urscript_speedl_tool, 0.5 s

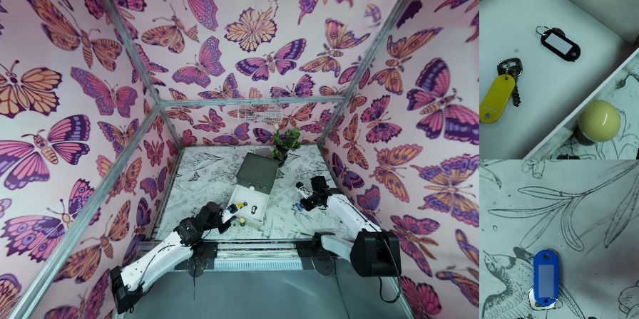R 352 818 329, -12 97 22, 87 -1 49, 38. L -48 752 233, 71 63 33, 42 0 -91, 0. Camera 877, -2 77 63, 100 3 0

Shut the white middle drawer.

speedl(in_tool([-0.001, -0.011, 0.068, 0.02, 0.00, 0.00]), a=5) # right
rq_move(150) # right
speedl(in_tool([0.073, -0.103, 0.074, 0.17, 0.53, -0.08]), a=5) # left
rq_move(255) # left
